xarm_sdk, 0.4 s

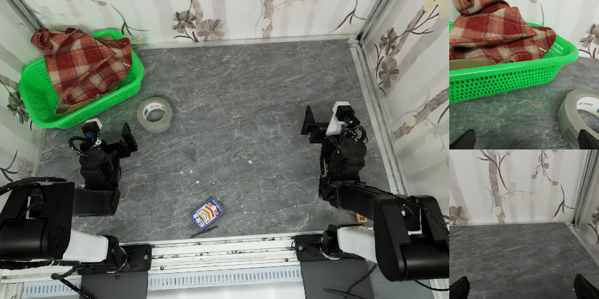R 359 -311 161, 100 -3 -9, -4 -100 -2, 96. L 365 322 93, 96 12 -26, 15 -98 9, 96. Camera -13 -8 865, 36 -1 -93, -6 -100 -1
right.set_servo_cartesian([359.5, -311.1, 160.6, -167.3, -84.9, -14.6])
right.set_gripper_position(850)
left.set_servo_cartesian([364.6, 321.5, 93.2, 161.4, -74.0, 26.6])
left.set_gripper_position(850)

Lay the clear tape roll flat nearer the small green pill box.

left.set_servo_cartesian([377.6, 295.2, 92.8, 174.5, -63.2, 10.7])
left.set_gripper_position(461)
